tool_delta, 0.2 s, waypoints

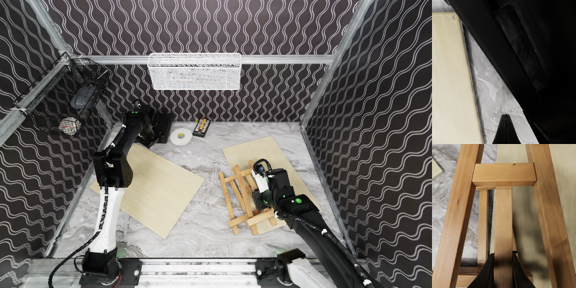R 164 686 305, -21 82 53, 94 1 35, 19. L -333 763 616, -6 97 23, 54 -16 83, 0. Camera 800, 0 78 63, 100 0 0

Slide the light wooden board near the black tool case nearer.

R500500500500500500485 L493499495500502499500
